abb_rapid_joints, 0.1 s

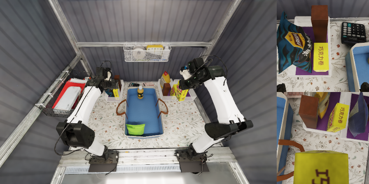R joints 8 100 123 -85 5 -2, 379 -261 322, 47 -1 -88, 14 -99 8, 35. L joints -6 95 96 -46 -4 -2, 459 269 281, 71 -2 -71, -3 -100 0, 88. Camera -50 61 797, 63 -1 -77, -2 -100 -1
T_ROB_R: MoveAbsJ [8.1,100.0,123.1,-85.1,4.7,-1.8], vmax, fine, tool0;
T_ROB_R: g_MoveTo 35.4;
T_ROB_L: MoveAbsJ [-5.8,94.7,96.1,-46.0,-3.6,-1.9], vmax, fine, tool0;
T_ROB_L: g_MoveTo 88.0;

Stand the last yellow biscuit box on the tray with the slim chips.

T_ROB_R: MoveAbsJ [2.2,99.4,122.8,-85.0,2.1,-8.3], vmax, fine, tool0;
T_ROB_R: g_MoveTo 28.0;
T_ROB_L: g_MoveTo 88.6;
